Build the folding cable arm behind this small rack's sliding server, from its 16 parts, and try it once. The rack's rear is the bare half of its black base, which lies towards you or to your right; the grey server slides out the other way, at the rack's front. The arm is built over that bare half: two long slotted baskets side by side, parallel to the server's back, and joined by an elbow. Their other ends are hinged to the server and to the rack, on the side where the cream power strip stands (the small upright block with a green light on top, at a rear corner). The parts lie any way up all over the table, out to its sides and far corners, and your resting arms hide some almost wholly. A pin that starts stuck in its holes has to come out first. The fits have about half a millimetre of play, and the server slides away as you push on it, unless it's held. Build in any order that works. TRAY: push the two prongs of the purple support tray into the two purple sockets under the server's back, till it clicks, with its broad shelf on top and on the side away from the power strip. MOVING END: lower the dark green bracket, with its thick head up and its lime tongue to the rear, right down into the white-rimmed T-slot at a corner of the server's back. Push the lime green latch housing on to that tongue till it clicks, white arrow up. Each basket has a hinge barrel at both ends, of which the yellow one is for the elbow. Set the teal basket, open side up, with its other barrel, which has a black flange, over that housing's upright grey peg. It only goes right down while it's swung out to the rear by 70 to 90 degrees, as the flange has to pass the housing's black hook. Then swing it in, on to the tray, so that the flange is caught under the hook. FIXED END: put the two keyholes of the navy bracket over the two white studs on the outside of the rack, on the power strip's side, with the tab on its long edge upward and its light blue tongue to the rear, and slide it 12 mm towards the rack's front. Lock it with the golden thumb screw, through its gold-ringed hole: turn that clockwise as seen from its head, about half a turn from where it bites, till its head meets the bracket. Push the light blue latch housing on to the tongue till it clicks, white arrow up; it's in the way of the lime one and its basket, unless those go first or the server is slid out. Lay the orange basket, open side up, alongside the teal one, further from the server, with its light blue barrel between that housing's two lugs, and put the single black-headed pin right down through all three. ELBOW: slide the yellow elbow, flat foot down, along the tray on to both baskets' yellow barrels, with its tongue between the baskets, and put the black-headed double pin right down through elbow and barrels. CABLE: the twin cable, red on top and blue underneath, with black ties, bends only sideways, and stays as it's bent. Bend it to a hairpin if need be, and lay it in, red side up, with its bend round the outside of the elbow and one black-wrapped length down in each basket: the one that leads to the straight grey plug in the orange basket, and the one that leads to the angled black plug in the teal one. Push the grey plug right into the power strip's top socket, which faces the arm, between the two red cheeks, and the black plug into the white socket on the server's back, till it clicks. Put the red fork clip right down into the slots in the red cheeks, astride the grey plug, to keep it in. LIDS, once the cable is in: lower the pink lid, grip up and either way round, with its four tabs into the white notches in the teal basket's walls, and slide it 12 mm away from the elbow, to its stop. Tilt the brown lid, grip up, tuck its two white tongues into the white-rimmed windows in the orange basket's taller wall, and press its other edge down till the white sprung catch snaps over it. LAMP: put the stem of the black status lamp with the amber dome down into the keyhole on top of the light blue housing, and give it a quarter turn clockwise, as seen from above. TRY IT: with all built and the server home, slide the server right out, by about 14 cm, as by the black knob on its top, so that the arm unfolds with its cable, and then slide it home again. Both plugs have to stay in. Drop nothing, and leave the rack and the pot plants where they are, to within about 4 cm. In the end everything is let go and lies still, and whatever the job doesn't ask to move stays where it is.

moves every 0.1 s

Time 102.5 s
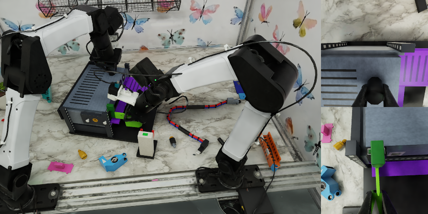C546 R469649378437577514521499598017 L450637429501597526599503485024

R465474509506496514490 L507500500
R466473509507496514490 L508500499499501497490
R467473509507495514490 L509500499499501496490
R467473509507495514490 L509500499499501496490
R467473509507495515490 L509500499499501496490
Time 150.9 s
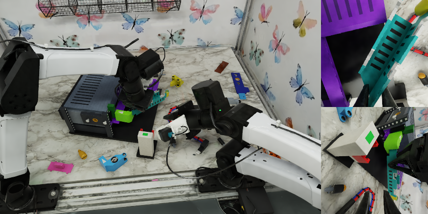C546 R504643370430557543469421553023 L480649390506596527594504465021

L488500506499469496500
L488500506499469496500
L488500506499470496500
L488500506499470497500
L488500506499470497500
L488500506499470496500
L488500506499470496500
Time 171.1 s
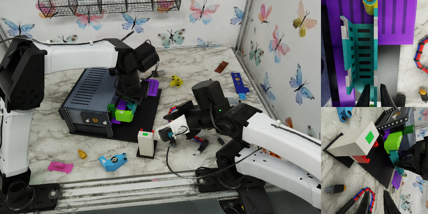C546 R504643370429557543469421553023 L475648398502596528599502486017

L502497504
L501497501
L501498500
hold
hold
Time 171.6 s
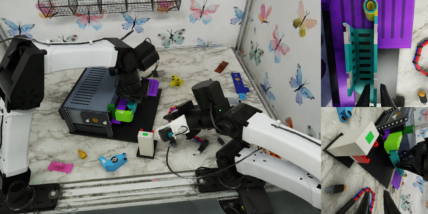C546 R504643370429557543469421553023 L476648399503596529599501486017

hold
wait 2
R508493506496506499506 L499489497
R515485512491513498506 L498478495
R521479516487518498515 L497468493500499500500
R523478515485520498512 L495464490
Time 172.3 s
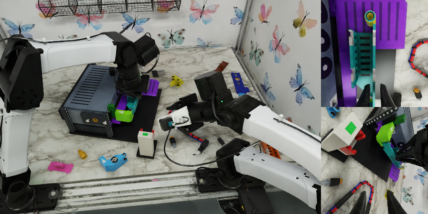C546 R507637374435559547476424561037 L476642399504595530599501486017

R525484512483521498507 L495474489
R526488510481522497500 L495485490
R526487513481523498500 L495497491
R525486516481524498500 L496501493
R523485521481524498500 L498501494
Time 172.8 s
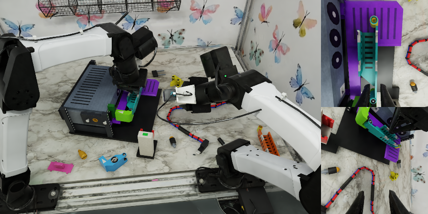C546 R515628381448569551495438578040 L475636398503595530599501487017

R521485524481524498500 L499501495
R520486528482525499500 L499500496
R520487530483525500500 L500500496
R521489532483525500506 L500500497
R521490534484525500506 L500500498
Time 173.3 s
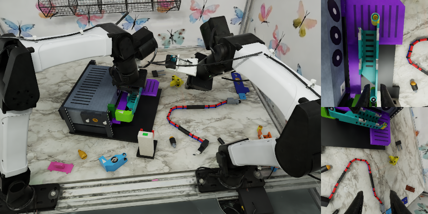C546 R521621395464579549520455587044 L474637397503596529599501488017

R523494535484525500500
R524497534485525500500
R519498521489519500500
R519500521489518500500 L500502499
R522502523488520500500
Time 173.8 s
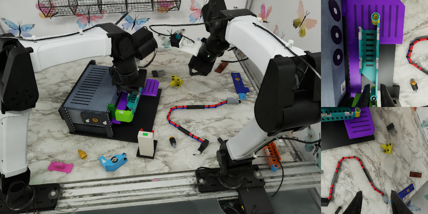C546 R528619409475586545542469585046 L474636397502596529599501488017

R520502521489517499500
R523505523489518499500
R525507522488519500500
R522506520490517500500
R525509521489518500505
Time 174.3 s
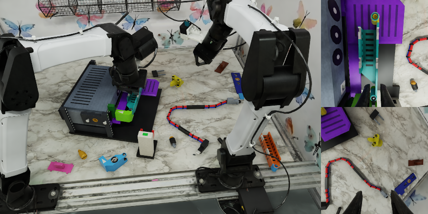C546 R536620421483590540561478576047 L474636397502596529599501488017

R527511520488518500505
R524509519490516499500
R528514519489518499500
R529516518488519499500
R527515516489517500500
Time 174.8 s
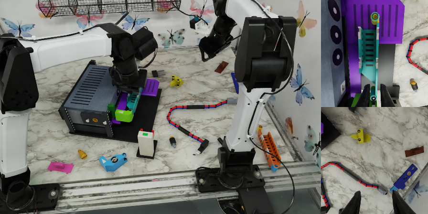C546 R544624431490594534575485564050 L474636397502596529599501488017

R531518516489518500500
R533521514488519500500
R530519513489517500500
R532522512488518499505
R532524510488518500505
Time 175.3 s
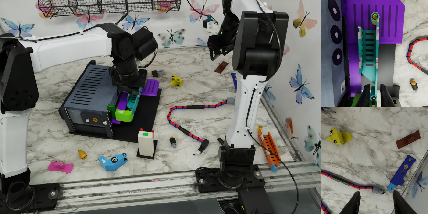C546 R555630440495596526587491548054 L474636397502596529599501488017

R531523509488517500500
R534527507488518500500
R535529504487518500500
R533529502488517500500
R534530501488517500500
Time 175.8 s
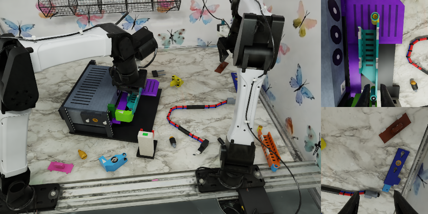C546 R568639447499598519596496528055 L474636397502596529599501488017

R534531498487517500500
R533530498488517499500
R524524494489513499500
R519522491490511500505
R517519490491509500505
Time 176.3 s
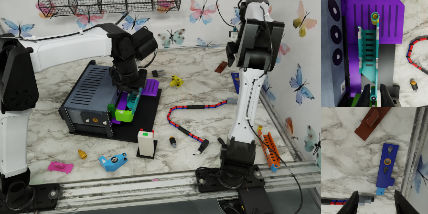C546 R578647449501599512599497512058 L474636397502596529599501488017

R517519492491509500500
R515519491491508500500
R514518490491507500500
R512516489492506500500
R511514490492505500500
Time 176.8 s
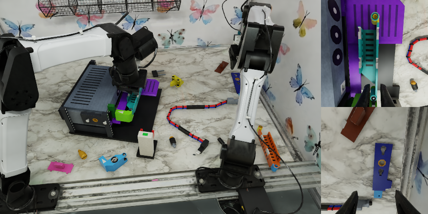C546 R582651450502600508600498504059 L474636397502596529599501488017

R510514490493505500500
R510514490493505500500
R509514489492504500500
R507513490492503500500
R505512490493502500500
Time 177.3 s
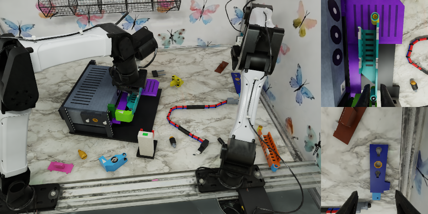C546 R585653450502600507600498500059 L474636397503596529599501488017

R503510489493502500500
R503509488494502500500
R503509488494501500500
R503509488494501500500
R503507490494501500500
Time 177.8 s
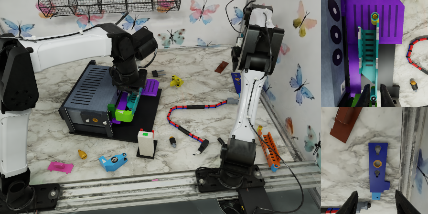C546 R585654449502600505600498499059 L474636397503596529599501488017

R502506492495501500500
R500505495496500500500
R500502499
R500498501
R500496503
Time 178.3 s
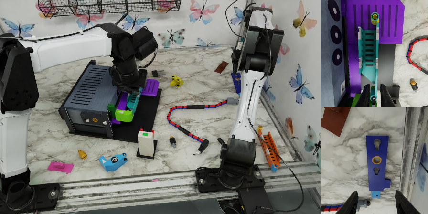C546 R585656447502600500600498499059 L474636397503596529599501488017

R500497502
R500497502
hold
hold
R500510501
R501520500
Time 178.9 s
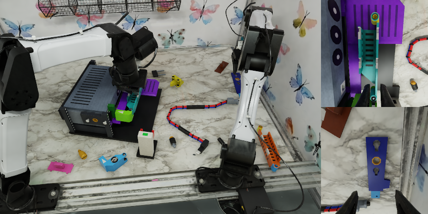C546 R585657447502600500600498499059 L474636397503596529599501488017

R500521500
R501519501
R502514505504500500500
R501512504504500500500
R501510504503500500500
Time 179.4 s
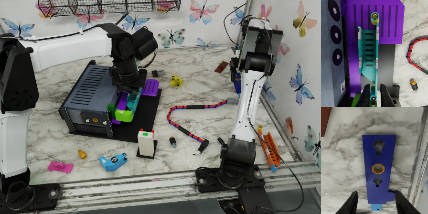C546 R585666446501600498600499499059 L474636397503596529599501488017

R502506505504500499500
R502505505503500499500
R501506502
R501505502502500500494
R501508501501500500494
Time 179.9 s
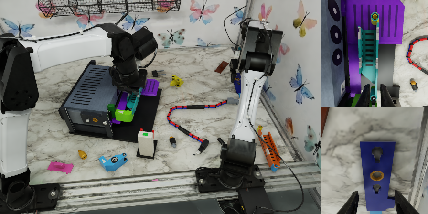C546 R586668447502600501600498499056 L474636397503596529599501488017

R500511499
R500509499
R500507498
R500505499
R500504499
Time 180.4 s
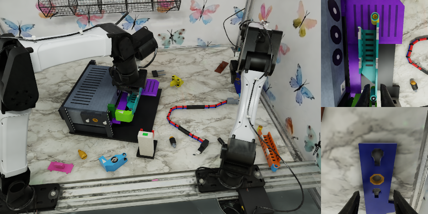C546 R586670448502600501600498499054 L474636397503596529599501488017

R500504498
R500504498
R500503498
hold
hold
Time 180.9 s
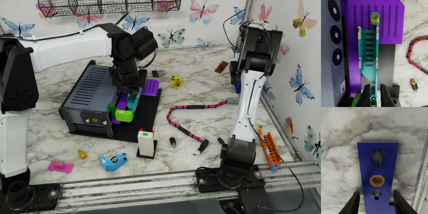C546 R586671447502600501600498498054 L474636397503596529599501488017

hold
hold
hold
R500499500501500500460
R500499500501500500460
R500498500501500500462
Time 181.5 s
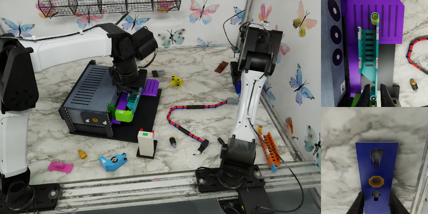C546 R586671447502600501600498498039 L474636397503596529599501488017

R500499500500500500461
R500499500500500500461
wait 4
R499486498 L486494501496504498500
R499473496 L473487501492509496500
R498469496 L471485500491510496500
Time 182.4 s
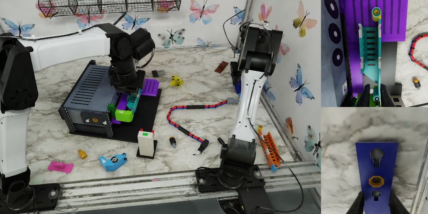C546 R585670446502600499600498498039 L471637398504597525599500484017

R495467484 L468475499492510493505
R492467474 L473470493493512491505
R488470463 L473470489492514489500
R492477477504500499490 L479476489493512491500
R491483481505498498490 L483478489494512491500
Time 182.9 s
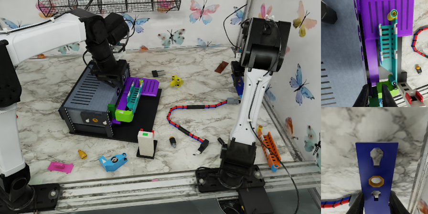C546 R582661433501600498600499499039 L460630399514598516597491476022

R487488480505495497490 L488478487495513489500
R481488470504493497490 L488476487495514487500
R486486482505494497490 L489477490496511489500
R480480493507488496490 L495474490497512487500
R475479497507483494490 L501473490497514484500
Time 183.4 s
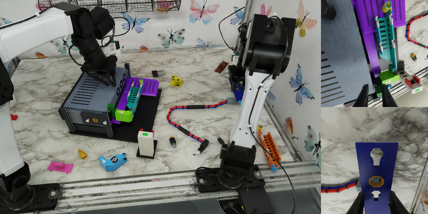C546 R575658423503600500600497505039 L457627397525597507592479466022

R474482494505483495490 L503472492498513484500
R471479495505480494490 L509467495499513481500
R472476500506478493490 L517463496500515479500
R468475500505475492490 L526463496500517476500
R466474500505473492490 L532467498499518475500
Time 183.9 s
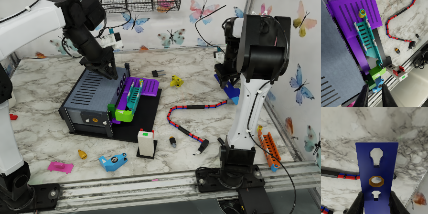C546 R562650421508599508594490532039 L461618397544590501580461454022

R467474496505473492490 L536473498498518475500
R469476492504473492490 L538477499497518475500
R470476489504473492490 L538475498498517475500
R471476490504473491490 L538470498499517474500
R471477488504473491490 L537467497500517473505
